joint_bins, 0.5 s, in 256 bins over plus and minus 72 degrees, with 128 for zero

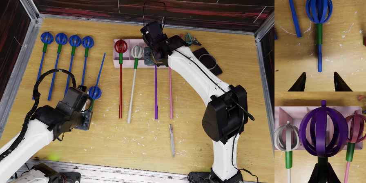R joints 29 122 110 -52 14 27, 465 -82 130, 48 0 -88, 0 -100 0, 15. L joints -28 69 43 -45 -6 -16, 227 200 80, 32 -7 -94, -20 -98 0, 49. Camera 1 6 846, 40 -2 -92, 0 -100 2

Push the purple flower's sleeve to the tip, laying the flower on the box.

128 128 118 141 128 127 37 128 132 122 142 128 128 107
